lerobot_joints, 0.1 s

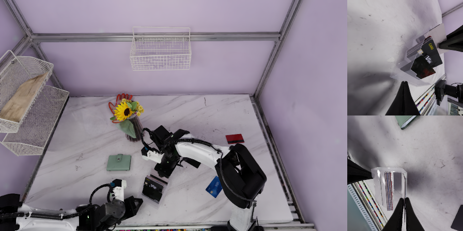R joints 43 103 73 -51 -18 -16, 225 -18 78, -12 32 -94, 86 -44 -26, 3. L joints -71 68 5 21 -19 -79, 128 71 30, 52 -58 -63, 5 -71 70, 0. Camera -115 -65 882, 63 -1 -78, -2 -100 0
{"right_j1.pos": 43.1, "right_j2.pos": 103.4, "right_j3.pos": 73.4, "right_j4.pos": -51.0, "right_j5.pos": -17.5, "right_j6.pos": -16.3, "right_grip.pos": 3, "left_j1.pos": -71.3, "left_j2.pos": 67.8, "left_j3.pos": 5.2, "left_j4.pos": 21.0, "left_j5.pos": -19.1, "left_j6.pos": -79.0, "left_grip.pos": 0}

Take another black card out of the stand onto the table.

{"right_j1.pos": 43.6, "right_j2.pos": 103.5, "right_j3.pos": 73.1, "right_j4.pos": -50.6, "right_j5.pos": -17.7, "right_j6.pos": -14.9, "right_grip.pos": 0, "left_j1.pos": -71.3, "left_j2.pos": 67.8, "left_j3.pos": 5.2, "left_j4.pos": 21.0, "left_j5.pos": -19.1, "left_j6.pos": -79.0, "left_grip.pos": 0}
